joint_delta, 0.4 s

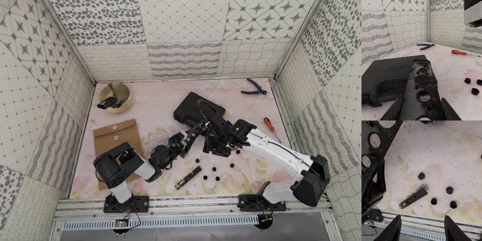R joints 47 80 70 -64 -7 55, 186 -76 161, 9 28 -96, -11 -95 -29, 56. L joints -49 98 18 76 -5 4, 270 16 129, 71 -70 -7, -70 -71 -5, 49. Camera -139 38 977, 51 2 -86, -1 -100 -2

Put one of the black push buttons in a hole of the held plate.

R544512391578436893492 L501500500500500500476
